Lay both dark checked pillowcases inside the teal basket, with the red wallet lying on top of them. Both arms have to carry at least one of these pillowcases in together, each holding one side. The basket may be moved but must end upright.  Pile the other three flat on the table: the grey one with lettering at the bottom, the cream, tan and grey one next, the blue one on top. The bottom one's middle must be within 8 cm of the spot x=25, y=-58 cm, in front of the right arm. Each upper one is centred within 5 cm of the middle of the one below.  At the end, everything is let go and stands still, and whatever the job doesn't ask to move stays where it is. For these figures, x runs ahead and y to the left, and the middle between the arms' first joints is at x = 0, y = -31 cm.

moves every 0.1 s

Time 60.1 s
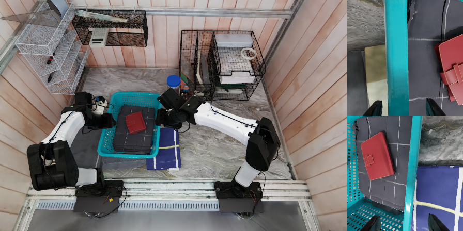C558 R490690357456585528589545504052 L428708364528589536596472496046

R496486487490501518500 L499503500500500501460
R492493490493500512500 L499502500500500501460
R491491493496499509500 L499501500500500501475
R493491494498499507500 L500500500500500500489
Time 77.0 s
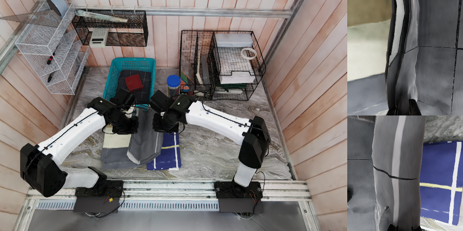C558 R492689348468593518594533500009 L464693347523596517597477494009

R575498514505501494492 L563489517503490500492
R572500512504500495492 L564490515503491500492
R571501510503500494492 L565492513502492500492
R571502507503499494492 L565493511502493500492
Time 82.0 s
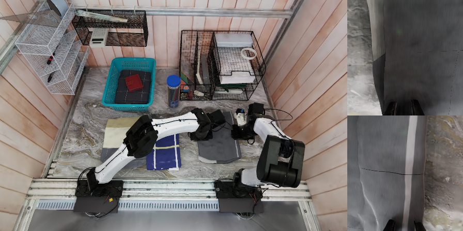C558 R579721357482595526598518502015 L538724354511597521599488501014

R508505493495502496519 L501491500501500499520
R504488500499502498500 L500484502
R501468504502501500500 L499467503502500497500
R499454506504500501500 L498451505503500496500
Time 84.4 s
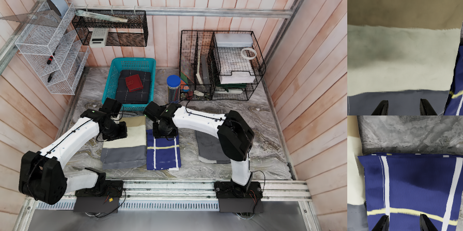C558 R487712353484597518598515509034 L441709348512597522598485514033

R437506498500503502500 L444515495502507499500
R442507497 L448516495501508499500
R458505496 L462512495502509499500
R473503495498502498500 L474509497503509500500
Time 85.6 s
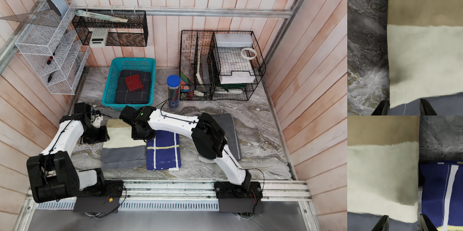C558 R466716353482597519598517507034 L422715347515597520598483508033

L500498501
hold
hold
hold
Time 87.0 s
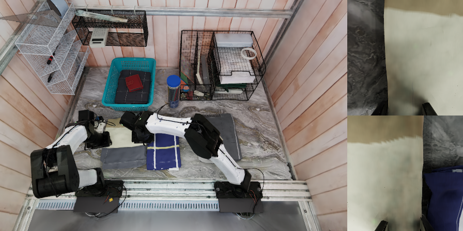C558 R465726353484597519599515507029 L422726346515597521598483508033

R499514501 L499509506
R500515500 L500508505
R501513500500500500471 L500508503500499501467
R502513499499500500471 L500508502499499501467
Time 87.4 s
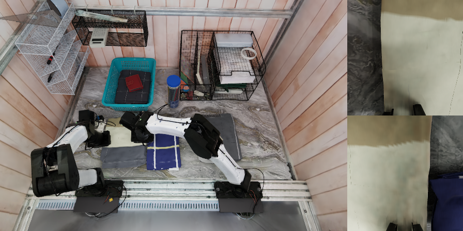C558 R464726354482596521598517507009 L422726348516596523598482507012

R505514497498500498490 L496508499498498503485
R503514495497499499492 L500507498497499501492
R503514495497499499492 L500507498497499501492
R503513495497499499492 L500507499497499501492
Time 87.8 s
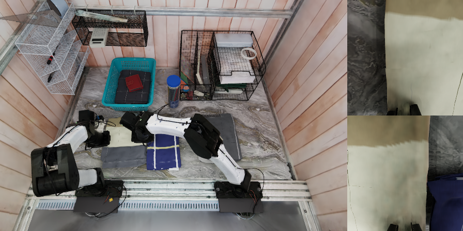C558 R464727354482596521598517506009 L422726348516596524598482507009

R503512495497499499492 L500507499497499501492
R503511495497499499492 L500507499498498501492
R503511495497499499492 L500507498498498501492
R503511495 L500506498498498501492
R503511495 L500506498498498501492
R503511495 L500506498498498501492
R503510495 L500506498498498501492
R503510496 L500506498498498501492
R502506495 L501502499498498501492
R501501495497499499492 L502498499498498501492
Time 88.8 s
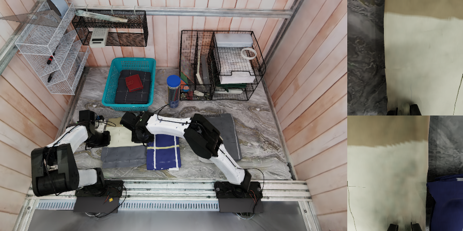C558 R464727354482596522598517506009 L422726348515596523598483507009

R499490495497499499492 L503482504500498501492
R496479495497498498492 L505466509503498501492
R494465495498498499492 L508454508503498500492
R491453495 L509450507503498499492
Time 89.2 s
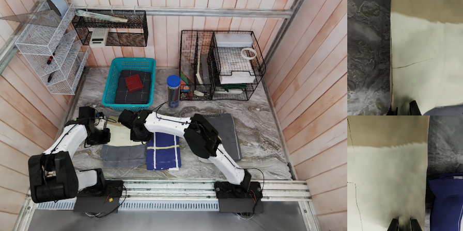C558 R463722355484596521599515506009 L424718349514596525599484506009

R493438494499498504492 L510449504501497498492
R496431492499498505492 L512449501499497497492
R513432490498498504492 L520452498497497497492
R526432489498498503492 L527456496495498497492
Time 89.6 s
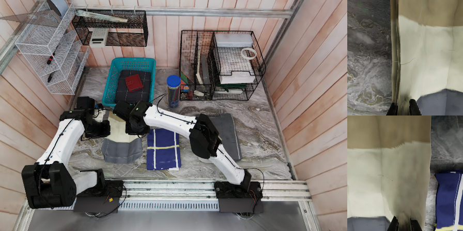C558 R461708356480595522598519507009 L429703350517595526598481505009

R544432490498499503492 L538461497494497497492
R554432495499499504492 L544464500495496499492
R566446498499499504492 L552473504497495500492
R570459501500498503492 L555481507498493501492
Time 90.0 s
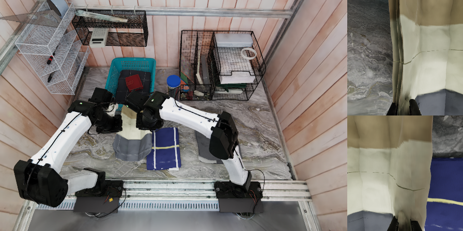C558 R474694354478595521598521505009 L444693349522595522598478500009

R572474502501498503492 L558490508498492502492
R568481505503497504492 L560494511499491503492
R566483507504497505492 L563495514500491502492
R564483509505497506492 L565494517502491502492
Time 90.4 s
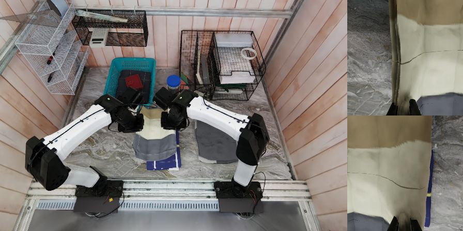C558 R502693353482597517598518502009 L468692349520596517598480501009

R563483510506497506492 L566494518503492501492
R564485509506496506492 L567494517504493501492
R564486509506496505492 L567495517503493501492
R564487508505495504492 L567495516503494501492
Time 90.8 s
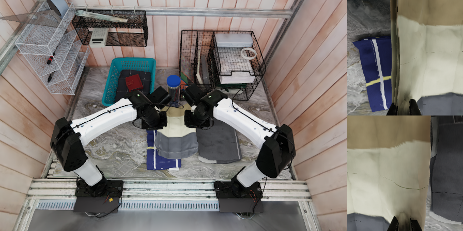C558 R526692355481596519598519499009 L492691351520596518598479501009

R564489507505495503492 L567497515503494502492
R564492504504494503492 L565499512503495503492
R563499501503493502492 L561506510502495504492
R560505500503493501492 L556513508501496505492
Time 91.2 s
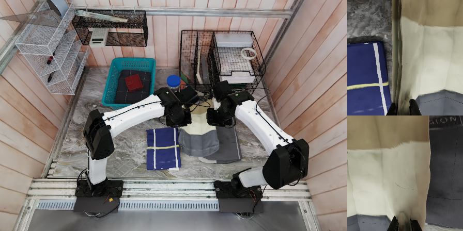C558 R549694358482596520598519496009 L516691354522595520597477501009

R556515500502492501492 L551521507500496505492
R553521501501492501492 L548526508501496506492
R547523502502491501492 L542531508502496506492
R541524503504491501492 L537533509502496506492
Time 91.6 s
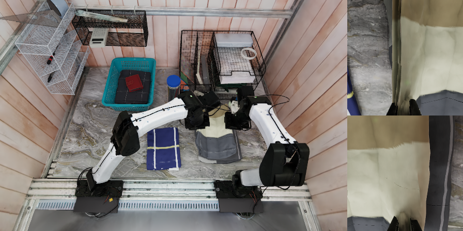C558 R569703358483597517598518495009 L535699355521596518598478500009

R531528503504491500492 L522537509503495507492
R524530503505492499492 L513539509503495508492
R516529504505492499492 L501539507504496508492
R512526506505494499492 L498535509505496507492
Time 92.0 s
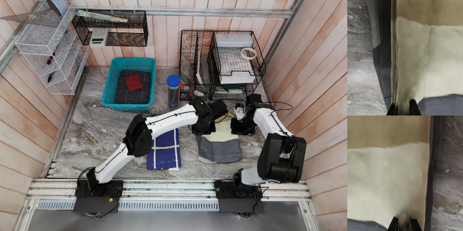C558 R577715357484597516599516498009 L540711354516597516599483501009

R509521506505495499492 L495528510506496505492
R507519505505495498492 L495522510506497503492
R506512504505496499492 L496522509506498502492
R505508503504497499492 L499518509505498502492
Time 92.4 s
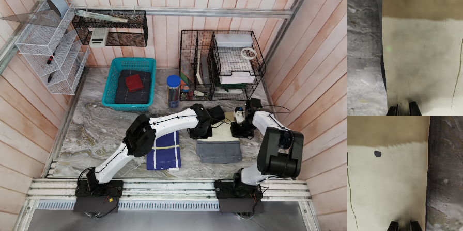C558 R579722358485597517599515501009 L537721353511598516599489502009

R503502503503498499492 L502506510506498500492
R502500501 L501500510506498500492
R501498500 L500500509505498500492
R501498499 L500500508504498501492
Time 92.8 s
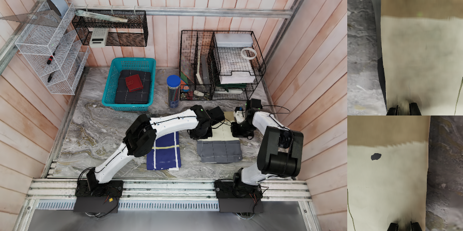C558 R580723359486597518599514502009 L538722354512598517599488502009

R501498499 L500499507504498501492
R500498498 L500498507504498501492
R500498498 L500498507504498501492
R500498498 L499498506504498501492
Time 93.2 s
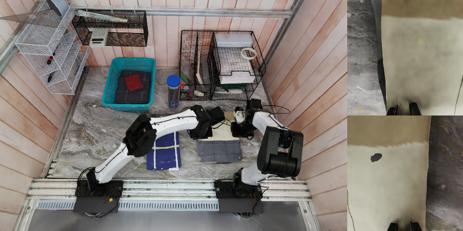C558 R580723359486597519599514502009 L538722355512598518599488502009

R500497498 L499499506503498501492
R500498497 L499500505502498501492
R500498497 L499500504
R499499496 L498502503
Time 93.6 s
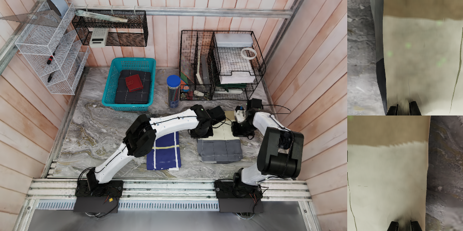C558 R581722360486597521599513502009 L539720355512597520599487502009

R498500496 L497504502
R498501496 L497504502
R498501496 L497504501
R498501496 L497504501
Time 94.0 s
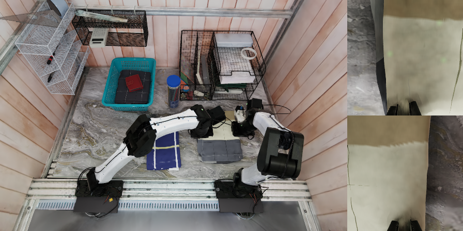C558 R581722360486597522599513503009 L539720355512597520599487502009

R498501496 L497503501
R499501496 L497502501
R499501496 L498502501
R500501496 L498501501
R500501496 L498501501
R500501496 L499501502
R500501497 L499501502
R500501497 L499500502
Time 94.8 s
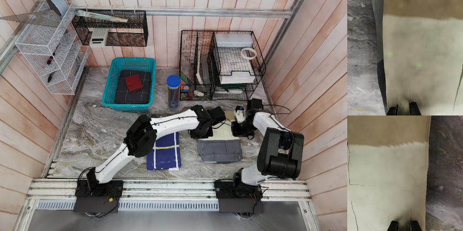C558 R580722360486597521599514503009 L538721355511597520599488502009

R501501497
R501501497
R500501497499500500526 L500497502501500499526
R499501498499500500526 L500495502501500499526
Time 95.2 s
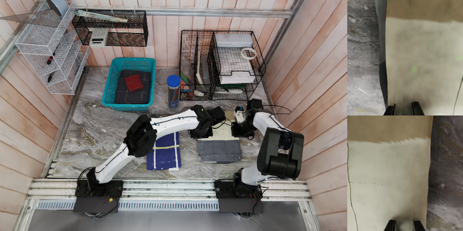C558 R580722357485597517599515503023 L537721357509597522599489505023

R501491503502500500520 L501490501501501498521
R504479518508501499500 L506486491498504497500
R505464523511501499500 L509470484497506495500
R505451527513502498500 L510453483496507493500
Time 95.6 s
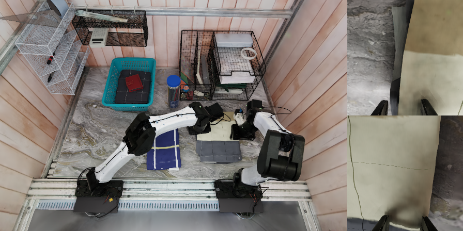C558 R579719354484598513599515504033 L535719362508596527599490509034

R493449524513502499500 L497445478496507493500
R481455516511502500500 L483444472496507493500
R461471504507502502500 L465453464496507493500
R447481498505503503500 L455462463496507492500
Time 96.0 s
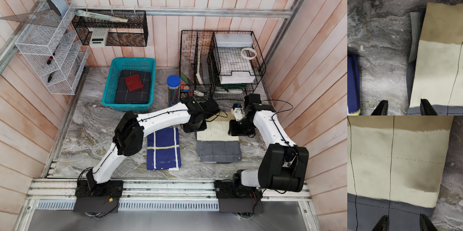C558 R571708353484597516599514509033 L526707358508596527599489510034

R439485499505505504500 L453474465496507491500
R437487500505507504500 L457482468497507490500
R437493502504509504500 L460490468497509490500
R436497504504511504500 L462494468497510489500
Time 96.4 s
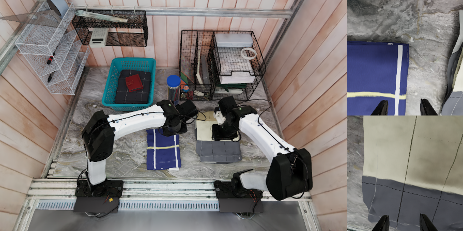C558 R553706347483598512598515514033 L506704353508596528598488513034

R434501507506512505500 L463500469497510489500
R430505511507512506500 L465504470497510489500
R426506515510512508500 L466509470496510489500
R421506517511512510500 L466511470496511489500
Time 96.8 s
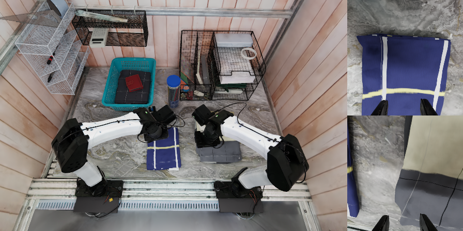C558 R534712339487599506598512514033 L485707348509595529598486515034

R420503519512511512500 L469512471496511489500
R418500520512511514500 L472512472497512489500
R429496522511510514500 L483513475495512491500
R439494522511510514500 L492515477494512493500
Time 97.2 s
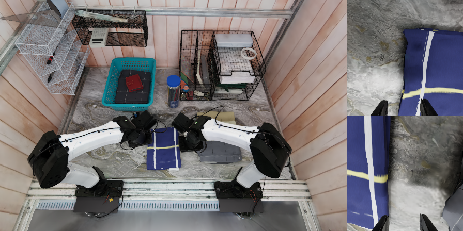C558 R518717337487599509599512512033 L469712344510595529597485517034

R455491523510509513500 L505510481494513493500
R465489523509507512500 L512505482494513492500
R470488522508506511500 L516499484495512491500
R472488522508505511500 L517498485496511491500
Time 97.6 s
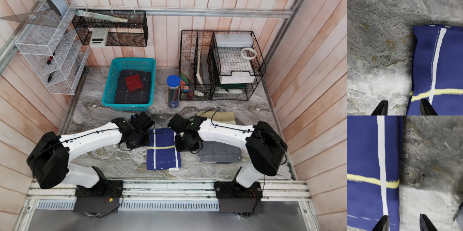C558 R514717338486598510599513509033 L468715343510596527598486516034

R472489521508505511500 L516498484496511492500
R473489521508505510500 L515498484496511492500
R475490519508504510500 L513499485496509493500
R480492514506502508500 L511500488496507494500
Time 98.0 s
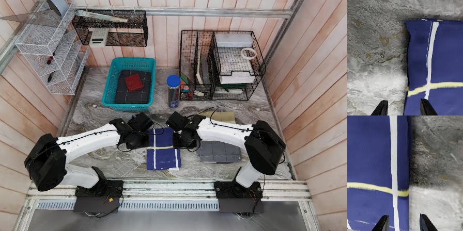C558 R511716342482597515598518506033 L469714341515595526598482511034

R487495509504501506500 L509501491496505496500
R491497505503500504500 L506501494497503497500
R494498503 L504500497
R497499501 L502500498
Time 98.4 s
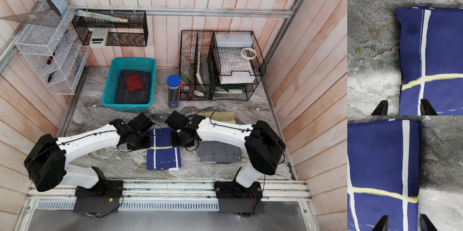C558 R508715343478596519597522506033 L471714339519596522598479507034

hold
hold
hold
R502501499
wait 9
R501507499 L500506501
R501513499 L502511500
R500524500 L504521500500501501500
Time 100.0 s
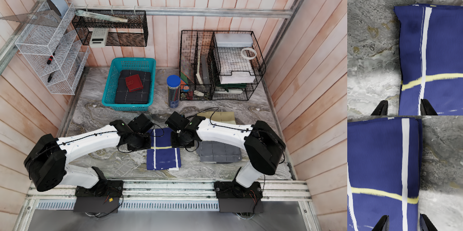C558 R508716343478596519597521506033 L471716339519596522598479507034

R499532501 L506528500
R497532502 L506529502
R496526503 L505524503
R494517505 L506516505
